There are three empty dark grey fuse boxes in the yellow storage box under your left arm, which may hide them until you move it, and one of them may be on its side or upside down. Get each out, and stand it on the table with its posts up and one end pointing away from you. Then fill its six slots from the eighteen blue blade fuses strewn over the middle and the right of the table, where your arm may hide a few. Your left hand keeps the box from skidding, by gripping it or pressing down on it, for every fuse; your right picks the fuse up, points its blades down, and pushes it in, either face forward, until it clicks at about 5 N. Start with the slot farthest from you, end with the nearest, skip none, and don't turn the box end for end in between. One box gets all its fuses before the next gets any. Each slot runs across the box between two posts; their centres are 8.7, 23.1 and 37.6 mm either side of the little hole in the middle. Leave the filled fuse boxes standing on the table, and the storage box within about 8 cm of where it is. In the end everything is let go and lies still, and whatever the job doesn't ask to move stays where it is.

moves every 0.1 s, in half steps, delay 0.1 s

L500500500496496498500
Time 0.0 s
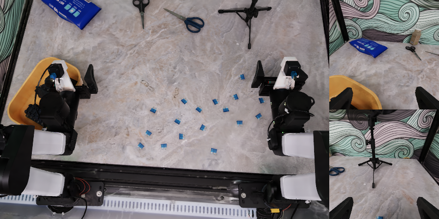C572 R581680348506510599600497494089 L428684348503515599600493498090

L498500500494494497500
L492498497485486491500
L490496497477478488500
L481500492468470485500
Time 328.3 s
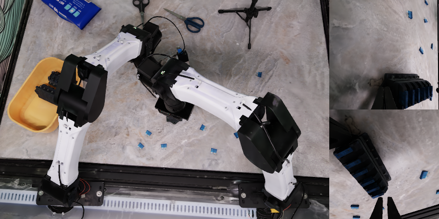C572 R509697313510599496591489459005 L504708337560568459511442420000

R572408537498522498500 L476540502504502516500
R557434527498516496500 L476540502504502516500
R544456514496510496500 L476540502504502516500
R524478496496504496500 L476540502504502516500
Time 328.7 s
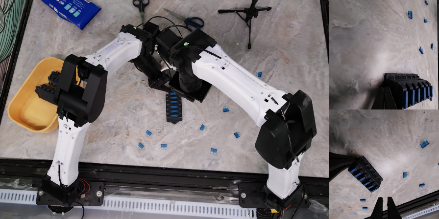C572 R518684322508600496584491447005 L504708337560568459511442420000

R511488491 L476540502504502516500
R501492490 L476540502504502516500
R499492492 L476540502504502516500
R497492494 L476540502504502516500
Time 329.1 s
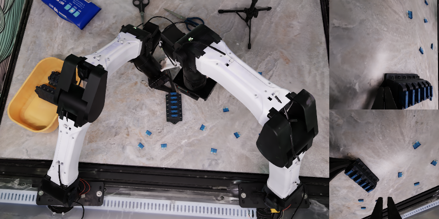C572 R520682321509599494584489446005 L504708337560568459511442420000

R497492494 L476540502504502516500
R498494496 L476540502504502516500
R498494498 L476540502504502516500
R500494498 L476540502504502516500
R500494498 L476540502504502516500
R500494500 L476540502504502516500
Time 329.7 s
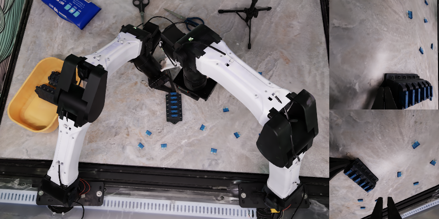C572 R521682321510599494584489446005 L504708337560568459511442420000

L476540502504502516500
L476540502504502516500
L476540502504502516500
L476540502504502516500
L486512505505502510500
L495482509508500501500
L503458510512500495500
L501452514516500494500
L498444516517500492500
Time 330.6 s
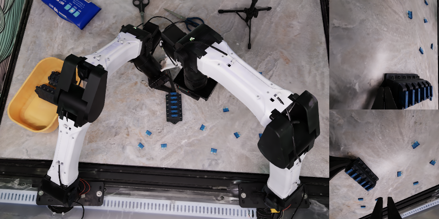C572 R521681321509599494584489446005 L505708337560568459511442420000

L494424523523500490500
L491404531527498487500
L491396529527492491500
L487400529522484496500
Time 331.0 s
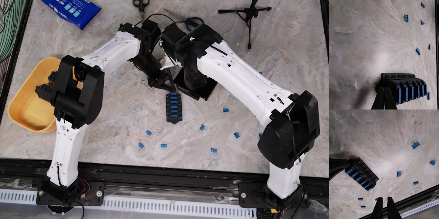C572 R521681321509599494584489446005 L505704337562569462510445417000

R498502498502496500500 L480416524514470503500
R496502498506490499500 L476432520509458509500
R488504501512480499500 L468442517507450513500
R482506502520470498500 L464440524507446513500
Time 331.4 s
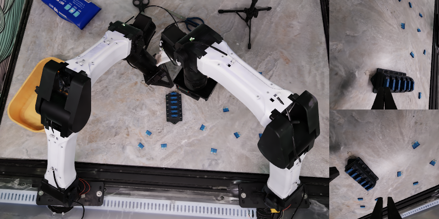C572 R520681321509599495585490448005 L502696337564571471522447418000

R472510503526464497516 L455438529509444513500
R467514507530462499516 L447440531511442513500
R461518514532464499527 L436444526509440513514
R459522516532464501519 L430446525509440513506
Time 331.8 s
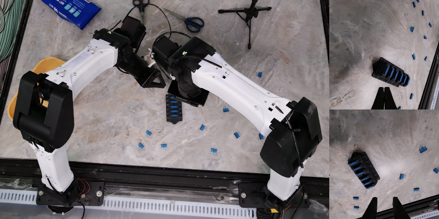C572 R516683319510599505593493463025 L495693336562577485547448429002

R456524520534464501521 L424446526510440515506
R454526521534462501512 L418446524510442515500
R454526523536460502508 L412448521510442515509
R456526522538458502500 L405452517510442515506
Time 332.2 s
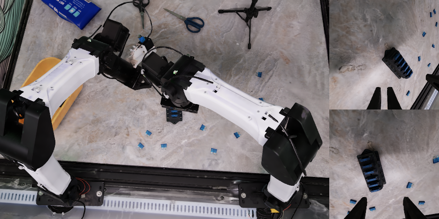C572 R511688318509598518598495481050 L483689336557582499568451446010

R466524523534464503500 L401454514510442517510
R473522527531472505500 L401456512510444517508
R479512528525482506500 L425460513509458513500
R485512528519490506500 L423464510507460513508
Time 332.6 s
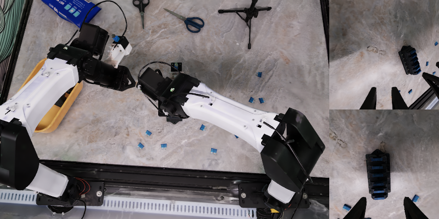C572 R508694318505595529600495498051 L469686335549586513584457466021

R486514523515494507500 L416466504506458516507
R490512519513498505500 L424470500505464514500
R494512517510500503500 L417464498505460514507
R494510517510500503500 L413464497506458516507
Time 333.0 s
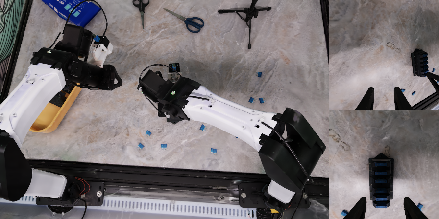C572 R507696320503594533600497502051 L459685335541589519591462483029

R495512513508500501500 L423470498505464514500
R499512510506500501500 L417470496506462516508
R499510510506500501500 L411470495504458516508
R501510510506500499500 L423470494505464514500
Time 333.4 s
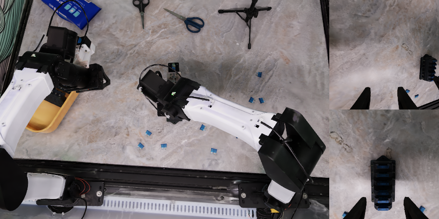C572 R506696321502594534600498502051 L448683334532591524594467500039

R499508508506500499500 L417470492506460516505
R499508508506502501500 L413470491504458518505
R501506508 L427472493504464516500
R501504506 L419472492504460518500
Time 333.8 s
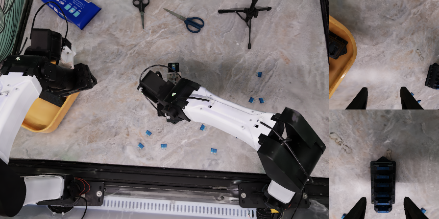C572 R506697321502594535600498502051 L437682333523594527594472518046

R498500504 L415470492504456520500
L405468491504450522500
L397466490504446524500
L402466490504444524500
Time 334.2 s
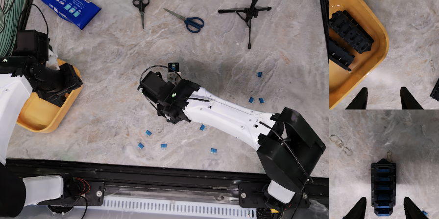C572 R506697322501593537600498502051 L426683331511596527590479538046

L411464493504446524500
L433462497506458521500
L440460500508460521500
L442462502508462521500
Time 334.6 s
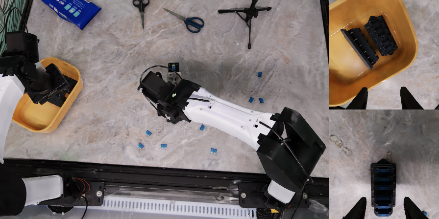C572 R506698322501593537600498502051 L417683329498597524581487558046

L442464502508460519500
L446466501506460520500
L450470501504462520500
L454472501504462520500
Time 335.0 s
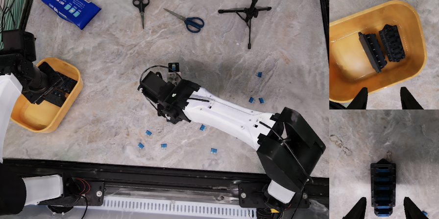C572 R506698322501593537600498502051 L412682329489597523571491570046

L458472500504468518500
L460470500504462520500
L460470500504458522500
L464472500504460522500
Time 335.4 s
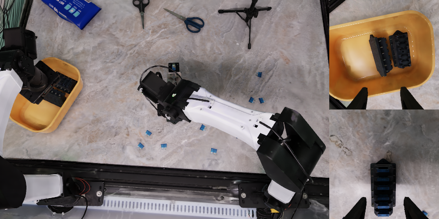C572 R506698322501593537600498501051 L408682329482597519560496580046

L470472499504466520500
L476470500506478518500
L478468500508486515500
L480468500507490513500
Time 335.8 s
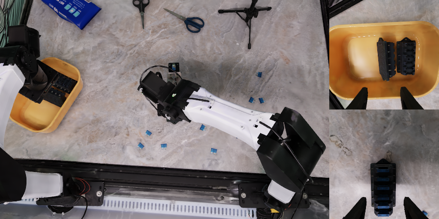C572 R506698322501593537600498501051 L406682328475596514548500587046

L482468502507494511500
L482468502507494511500
L486472501507496509500
L490478501505498508500
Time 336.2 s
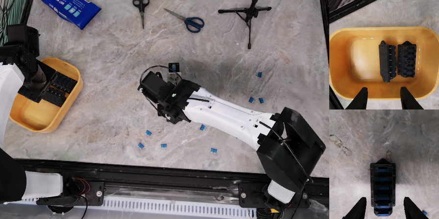C572 R506698322501593537600498501051 L405681329472595514546500589046

L494484499
L498490500
L500496500
hold
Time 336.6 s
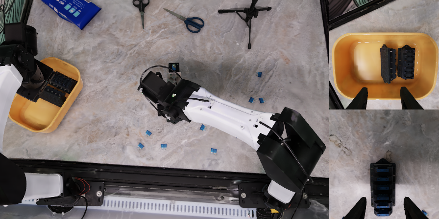C572 R506698322502593537600498501051 L404678328469594515545500589046

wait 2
R500502500
R498502500
R498506500
R496510500
R496514500
R492518501
R490522501
R490526503
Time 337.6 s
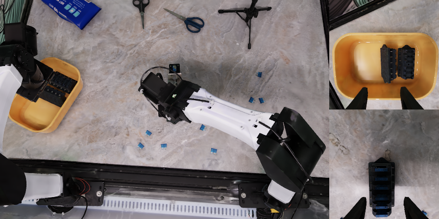C572 R507699322502593536600497501051 L404678328469594515545500589046

R490530501
R490532501
R490530501
R490530503
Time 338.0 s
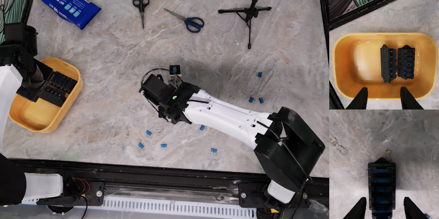C572 R507701322501593537600498501051 L404678328469594515545500589046

R490530503
R492526501
R492526501
R492522501
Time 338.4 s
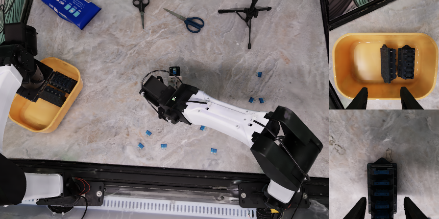C572 R506703322501593537600498501051 L404678328469594515545500589046

R492520501
R494520501
R494518501
R494518501
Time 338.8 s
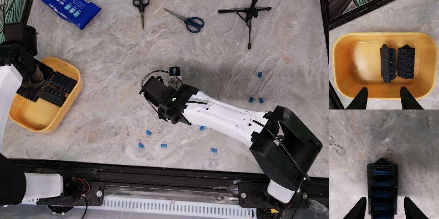C572 R506703322501593537600499501051 L404678328469594516545500589046

R494518501
R494514499
R496508498
hold
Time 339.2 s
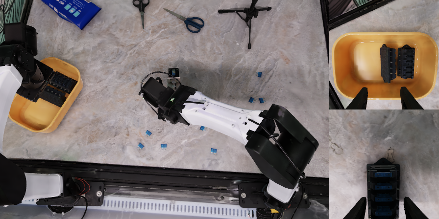C572 R506705322502593537600498501051 L404678328469594516545500589046

hold
hold
hold
R502500500500498498472
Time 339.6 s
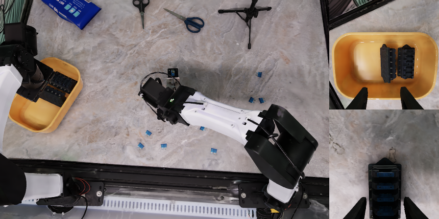C572 R505705322501593537600498501051 L404678328469594516545500589046

R502500500500498498472
R502500500500498498485
R502500500500498498489
R500500500500500498489
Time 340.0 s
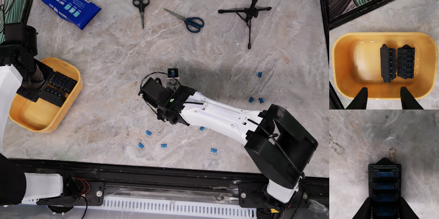C572 R505705322501593537600498501036 L404678328469594516545500589046

R500500500500500498489
R502496500
R500492500
R502484500
R500472500
R492462503
R482452506
R455452509
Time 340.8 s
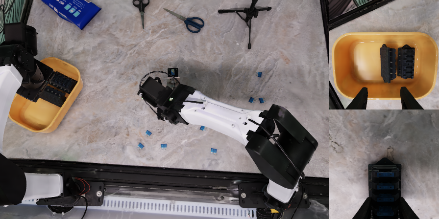C572 R505703321503593536600496502035 L404678328469594516545500589046

R437458508
R421472510
R420482508
R444488506500506498490
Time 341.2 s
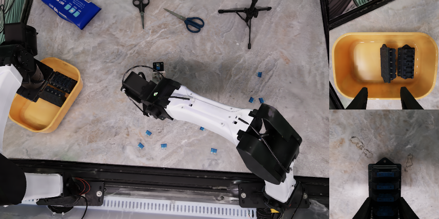C572 R493698323500593537600498504035 L404678328469594516545500589046

R446488507500508498490
R442488508500508498490
R445488511502506500490
R446494507
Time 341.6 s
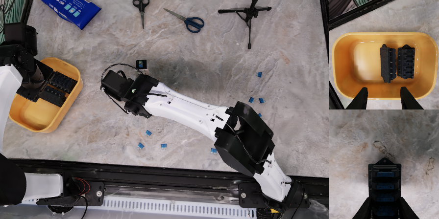C572 R482698325500593537600498503035 L404678328469594516545500589046

R456498502500506498490
R458498506500506498490
R470508505500506498490
R484514502500506498490
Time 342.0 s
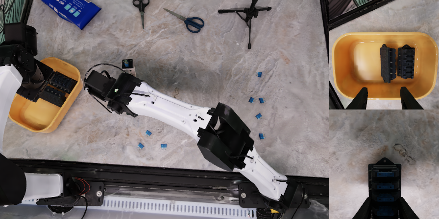C572 R473699326500593536600499502035 L404678328469594516545500589046

R494512501
R496510502
R496508504
R496508504
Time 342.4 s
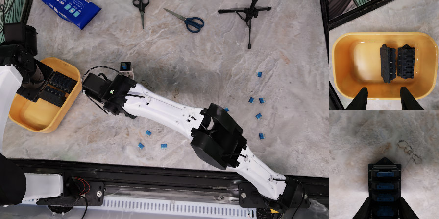C572 R472702325502594535600497501035 L404678328469594516545500589046

R496514504
R496518504
R496512504
R494510505
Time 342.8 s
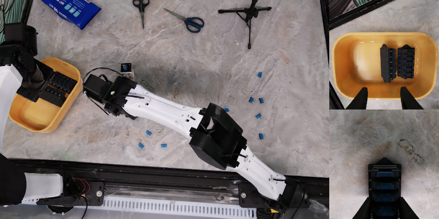C572 R472704325502594535600497501035 L404678328469594516545500589046

R496510504
R496510504
R498510504
R498508504
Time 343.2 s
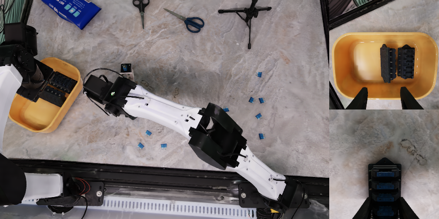C572 R471705326502593536600498501035 L404678328469594516545500589046

R500506502
R500506502
R500506502
R502504500
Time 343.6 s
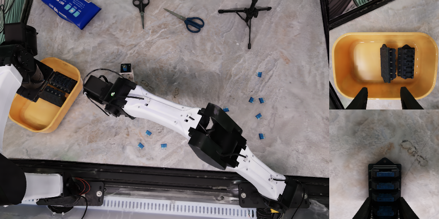C572 R471705326502593537600498501035 L404678328469594516545500589046

R502504500
R502504500
R502504500
R502504500
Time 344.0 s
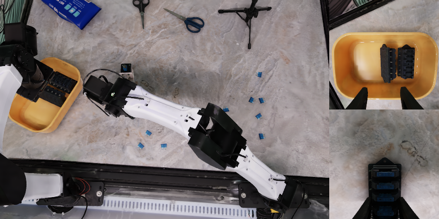C572 R471706326502593537600498500035 L404678328469594516545500589046

R502504500
R502504500
R502504500
hold
R502504500
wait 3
R500504498500500498519
R500504498500500498519
R502504498500500498514
R502496500
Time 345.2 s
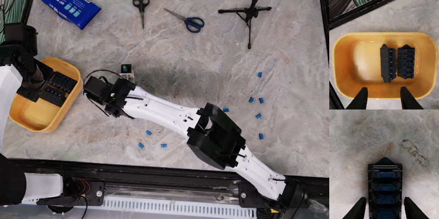C572 R471707326503593537600497500053 L404678328469594516545500589046

R498484500
R496482502
R496480502
R496476502
R494466503
R494458503
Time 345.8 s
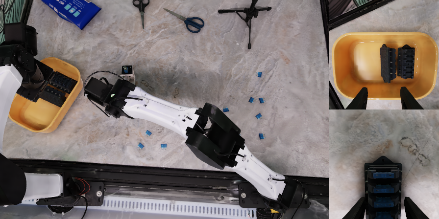C572 R472708326504593536600496500053 L404678328469594516545500589046

R492442503501500506500
R496432500
R501424490493508507500
R510426477485516508500
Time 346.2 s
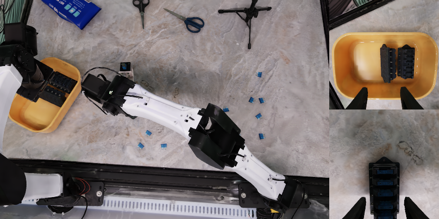C572 R471702326503593536600497499053 L404678328469594516545500589046

R522440460473526511500
R534462442463532512500
R545478431455536510492
R547472431455540514492
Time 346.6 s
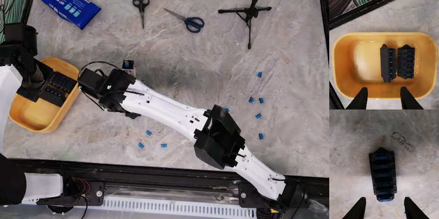C572 R473696321503597525599499489051 L404678328469594516545500589046

R546472435458542518488
R544478435458542520493
R534496438458542522494
R523510447460540524500
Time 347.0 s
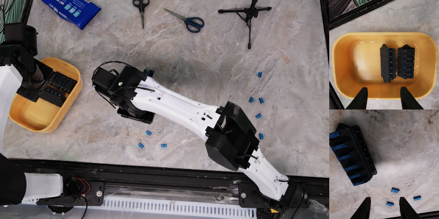C572 R482696311504600504595497470039 L404678328469594516545500589046

R505506467472530523500
R492508479478526522500
R485506487482522522500
R491508487482520520500
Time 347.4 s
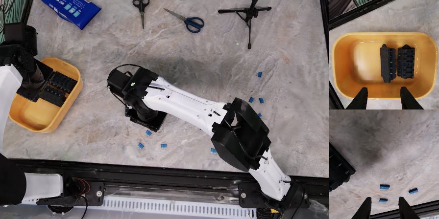C572 R486702305499599488589495455037 L404678328469594516545500589046

R493504493484518518500
R491496495488516517500
R490492497492512517500
R490490497493510515500
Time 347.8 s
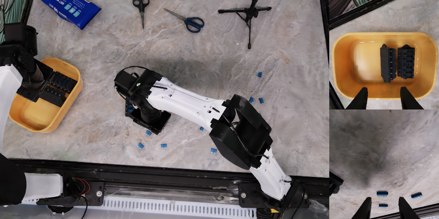C572 R487706303495598481586494449037 L404678328469594516545500589046

R490490499493510513500
R490492501493510513500
R494496501493510511500
R496494498493506511500
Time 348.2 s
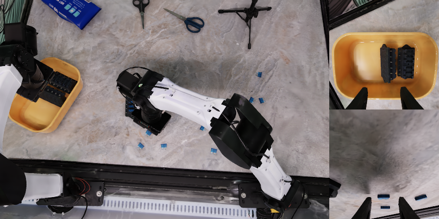C572 R486708303492597478584495445037 L404678328469594516545500589046

R496488498495504509500
R494486501497504508500
R496484500499502508500
R496484500499502506500
